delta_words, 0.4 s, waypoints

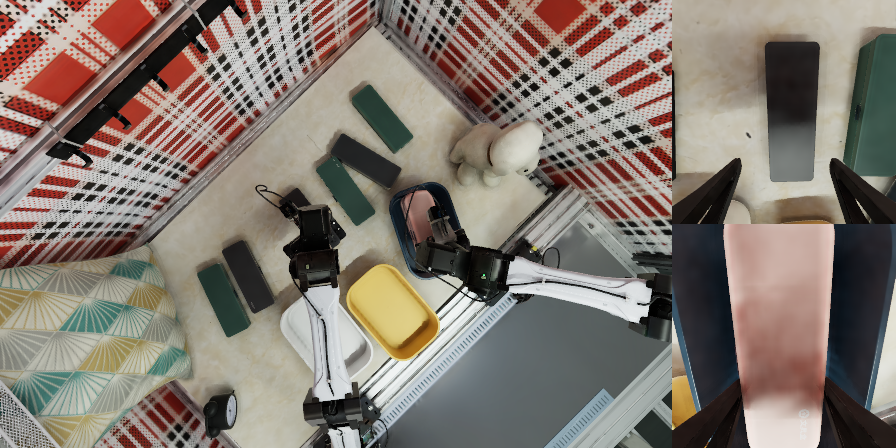R 252 815 -23, -8 97 25, 95 0 30, 74. L -61 803 -3, -15 96 23, 80 -2 60, 87. Camera 882, 0 100 3, 100 0 0

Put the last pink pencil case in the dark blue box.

R left 1 down 2 tipright 1 close 16 L right 4 down 19 away 4 tipnear 1 open 1
